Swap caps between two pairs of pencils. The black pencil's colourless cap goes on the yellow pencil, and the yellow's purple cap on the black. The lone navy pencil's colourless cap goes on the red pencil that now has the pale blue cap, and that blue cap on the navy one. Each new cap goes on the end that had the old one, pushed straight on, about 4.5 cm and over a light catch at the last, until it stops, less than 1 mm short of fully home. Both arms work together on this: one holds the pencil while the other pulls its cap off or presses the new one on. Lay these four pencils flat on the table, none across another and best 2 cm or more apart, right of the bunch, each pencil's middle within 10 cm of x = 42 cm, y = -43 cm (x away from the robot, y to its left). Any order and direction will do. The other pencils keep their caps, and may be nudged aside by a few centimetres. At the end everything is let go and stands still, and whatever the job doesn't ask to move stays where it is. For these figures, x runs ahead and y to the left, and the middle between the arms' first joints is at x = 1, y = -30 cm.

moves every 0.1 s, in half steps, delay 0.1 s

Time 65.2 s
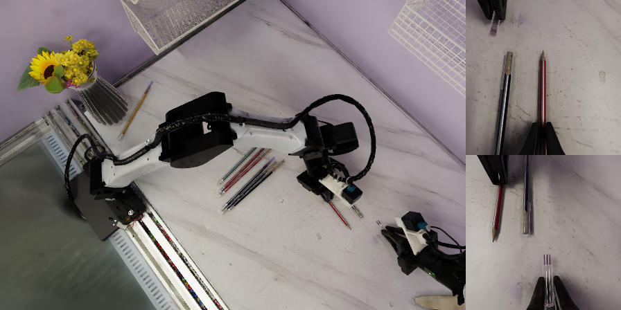C573 R596689262459572557583504555010 L563692282538572442417498444005

R489444488504500495492 L505468504
R476454476507498495492 L507468503
R466470465505498497492 L507468503
R479478472505498494492 L507470503
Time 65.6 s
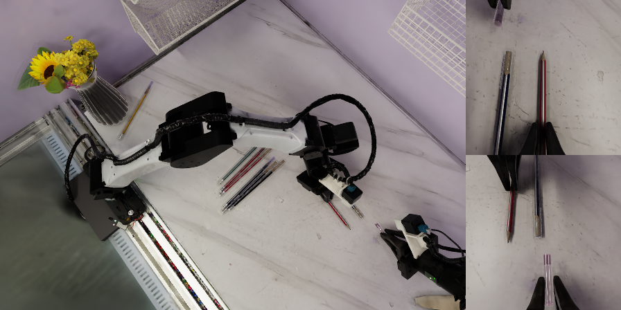C573 R592686259458572556583505555010 L563691282537572442417497444005

R488482480508498491492 L504476501
R493482487509498489492 L503480500
R491482485509498489492 L504480501
R496480489509498489492 L504482501
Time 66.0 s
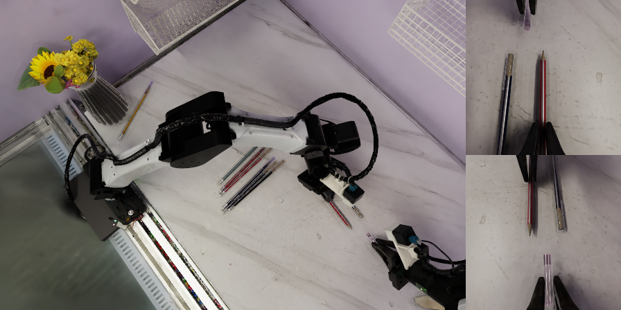C573 R588687254457571555583507556010 L563690282537572442417497444006

R498480493509498489491 L504484501
R501478496508498491492 L503492500
R501480496508498491492
R501480496508500491491
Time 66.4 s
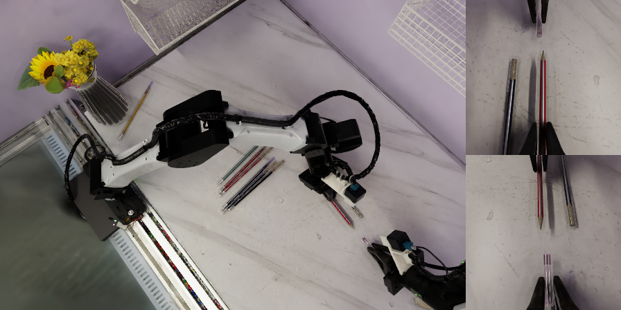C573 R585688252457571555582506556010 L563688282538572442417499444006

R499482494508500491491
R503480497508500491491
R509478502508498491492
R510476503506498492492
